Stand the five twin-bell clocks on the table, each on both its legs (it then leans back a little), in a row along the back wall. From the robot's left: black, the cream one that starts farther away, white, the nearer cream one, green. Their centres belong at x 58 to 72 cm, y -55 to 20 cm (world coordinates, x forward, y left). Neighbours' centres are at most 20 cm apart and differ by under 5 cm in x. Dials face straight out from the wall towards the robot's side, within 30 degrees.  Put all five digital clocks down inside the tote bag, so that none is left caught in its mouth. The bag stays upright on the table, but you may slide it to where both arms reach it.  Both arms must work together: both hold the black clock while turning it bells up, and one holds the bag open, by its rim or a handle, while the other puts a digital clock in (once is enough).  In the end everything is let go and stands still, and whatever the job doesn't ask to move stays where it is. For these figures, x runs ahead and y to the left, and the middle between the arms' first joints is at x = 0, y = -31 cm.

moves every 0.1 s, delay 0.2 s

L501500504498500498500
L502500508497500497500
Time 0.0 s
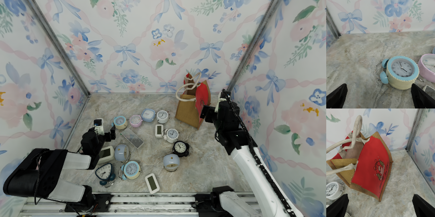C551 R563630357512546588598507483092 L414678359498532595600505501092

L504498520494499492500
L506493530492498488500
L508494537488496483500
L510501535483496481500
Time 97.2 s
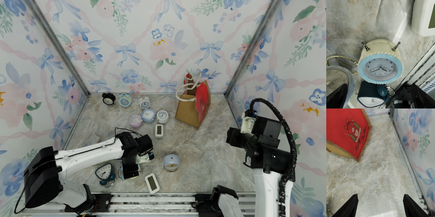C551 R582634324517574565597499476065 L457681300483598495528500404091

hold
hold
hold
hold
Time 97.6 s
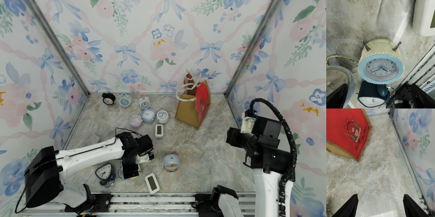C551 R582634324517574565597499476065 L457682300482598495528500404091

hold
L499502499
L499504498
L500509497
L501514497
L503519499
L504520502
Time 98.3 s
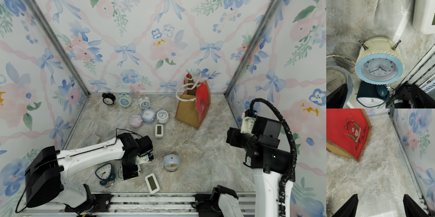C551 R582634324517574565597499476065 L456683299481598494527500404092

L506516504501499497500
L507513505502499497500
L506511505502499496500
L505511504502498497500
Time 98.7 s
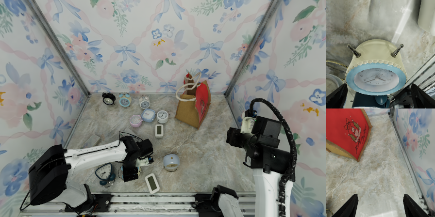C551 R582634324517574565597499476065 L455688298479598493527499404092

L504511503501499497500
L505508504501499497500
L504508503501499498500
L504509504501498498500
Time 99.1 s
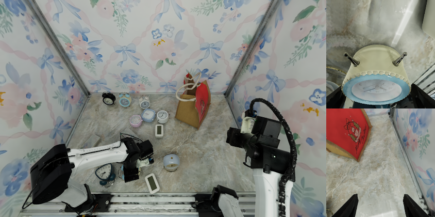C551 R582634324517574565597499476065 L456691298480598494527499404092

L504507503
L503505503
L504502503501499498500
L503502503501499498500
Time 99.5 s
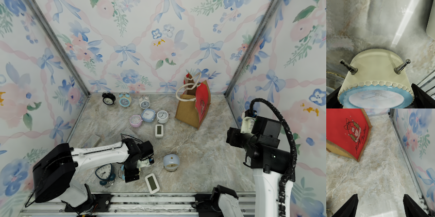C551 R582634324517574565597499476065 L456693298480598494527499404092

L503501502
L503501502
L502501502
L501501502
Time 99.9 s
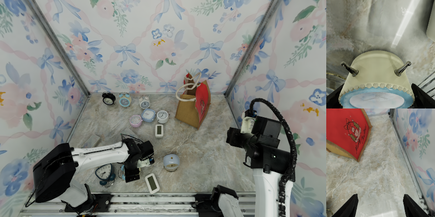C551 R582634324517574565597499476065 L457694298481598494527500404092

hold
hold
hold
hold
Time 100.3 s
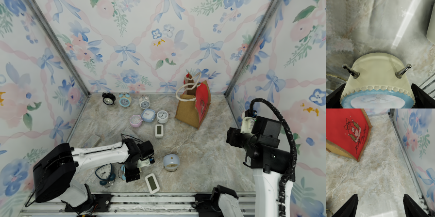C551 R582634324517574565597499476065 L457694299482598495527500404092

L500500500500499500470
L500500500500499500470
L500500499500499500480
L500500500500500500480
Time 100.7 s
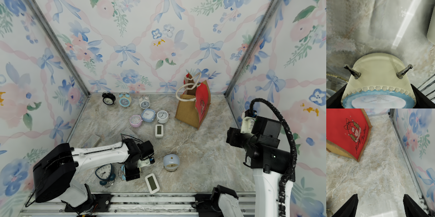C551 R582634324517574565597499476065 L457694299482598495527500404083

L500500500500500500480
L500496500
L500492500
L500481500
L500471500
L502456501501499499490
L504446502
L509446505501494498490
